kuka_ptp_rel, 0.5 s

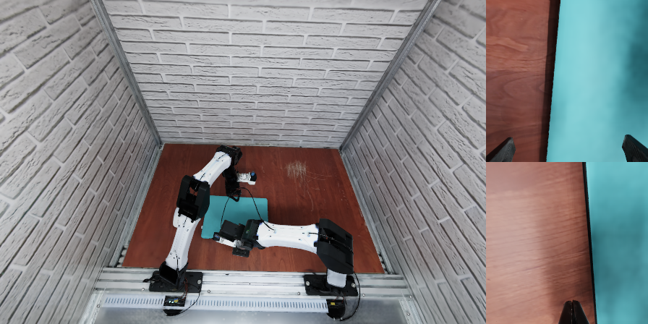R joints 72 108 76 -45 7 -12, 139 63 46, 16 16 -97, 98 -14 14, 0. L joints -23 135 122 -84 18 61, 375 84 70, -24 -23 -94, -96 -9 27, 92. Camera -99 65 918, 62 -1 -79, 2 -100 3

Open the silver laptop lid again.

R: PTP_REL {A1 0.28, A2 0.36, A3 0.28, A4 0.03, A5 0.37, A6 -1.22}
L: PTP_REL {A1 -0.20, A2 0.86, A3 1.43, A4 -0.92, A5 0.03, A6 1.33}
L: GRIP(91.4)
